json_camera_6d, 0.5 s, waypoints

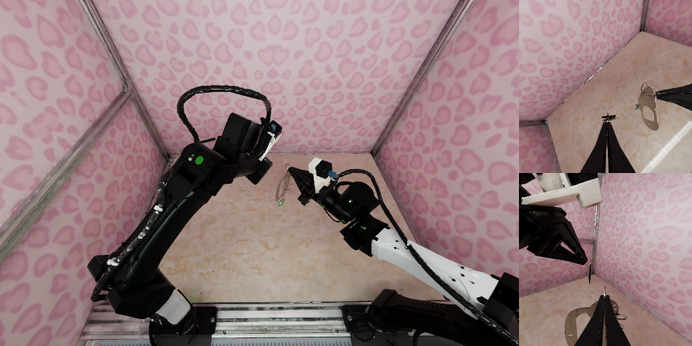R 98 -6 581, -73 -61 32, 69 -63 37, 2. L 1 -37 569, 34 -12 93, 74 65 -18, 2. Camera 800, -1 -64 -77
{"right": {"position": [0.098, -0.006, 0.581], "rotation": [0.020, -0.489, -0.872, 0.686, -0.628, 0.367], "gripper": 0.002}, "left": {"position": [0.001, -0.037, 0.569], "rotation": [0.582, -0.753, -0.308, 0.740, 0.647, -0.184], "gripper": 0.002}}

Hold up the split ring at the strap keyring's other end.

{"right": {"position": [0.081, -0.042, 0.555], "rotation": [0.258, -0.458, -0.851, 0.761, -0.446, 0.471], "gripper": 0.000}, "left": {"position": [0.037, -0.070, 0.562], "rotation": [0.667, -0.606, -0.433, 0.573, 0.789, -0.222], "gripper": 0.000}}
